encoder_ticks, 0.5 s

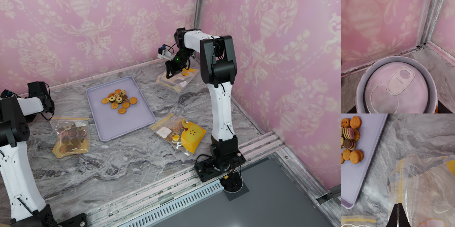R joints -7 121 102 -57 -25 -27, 466 -285 113, 25 39 -89, 44 -86 -26, 3. L joints -3 141 100 -4 -60 -41, 560 423 63, 38 85 -35, 91 -42 -2, 65. Camera -200 -9 712, 58 -25 -78, -40 -92 -1
1973,3427,3214,1395,1766,1736,3,2018,3652,3182,2000,1360,1584,65

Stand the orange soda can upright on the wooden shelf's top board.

1969,3466,3181,1415,1700,1719,0,2018,3652,3182,2000,1360,1584,50
